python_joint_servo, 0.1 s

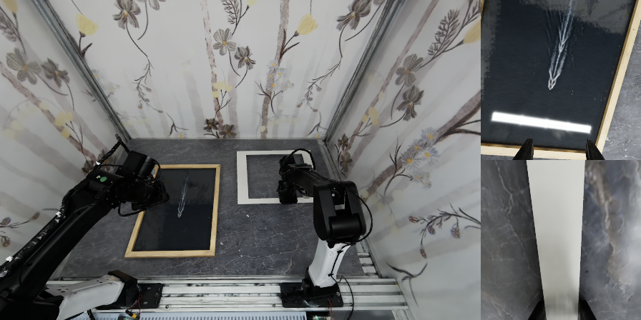R joints 6 109 70 -46 1 95, 355 -266 14, 8 -1 -100, -100 -1 -8, 24. L joints -20 73 72 -68 2 -37, 261 208 199, 33 -13 -93, 24 -95 22, 40. Camera -60 -60 803, 64 -1 -77, -1 -100 1
right.servo_j([0.106, 1.910, 1.226, -0.799, 0.016, 1.667])
right.gripper.move(0.024)
left.servo_j([-0.349, 1.275, 1.255, -1.188, 0.033, -0.645])
left.gripper.move(0.040)

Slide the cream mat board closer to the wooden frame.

right.servo_j([0.149, 1.839, 1.078, -0.799, 0.001, 1.712])
right.gripper.move(0.022)
